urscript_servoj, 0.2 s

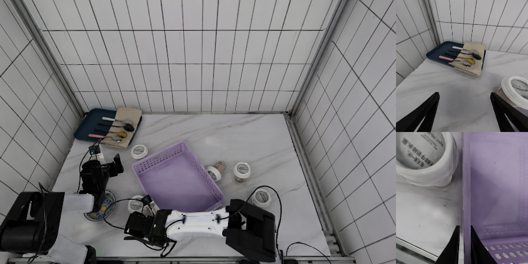R joints 78 110 75 -41 22 43, 144 73 49, 41 14 -90, 51 -85 10, 17. L joints -1 90 23 46 -11 -5, 397 325 95, 92 17 -35, 19 -98 3, 92. Camera -116 -62 889, 64 0 -77, 0 -100 0
servoj([1.3602, 1.9280, 1.3061, -0.7137, 0.3822, 0.7586]) # right
rq_move(209) # right
servoj([-0.0200, 1.5643, 0.4074, 0.8031, -0.1998, -0.0925]) # left
rq_move(0) # left

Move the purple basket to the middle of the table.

servoj([1.3615, 1.9270, 1.3032, -0.7208, 0.3731, 0.7688]) # right
rq_move(89) # right
